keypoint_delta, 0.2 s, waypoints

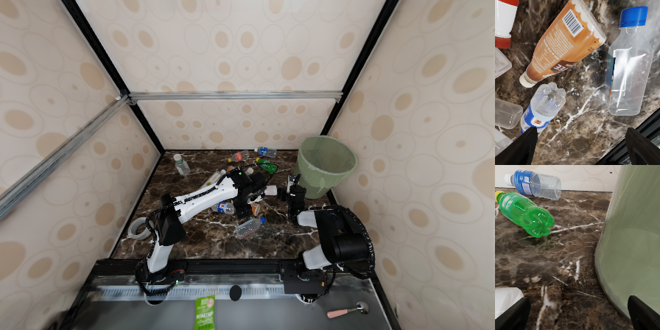R 240 728 442, 11 47 88, 99 -9 -8, 95. L -31 664 289, -6 100 4, 39 7 -92, 84. Camera 799, 0 77 64, 100 -1 0

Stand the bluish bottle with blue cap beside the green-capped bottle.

R500500500 L518513476512493483497506487
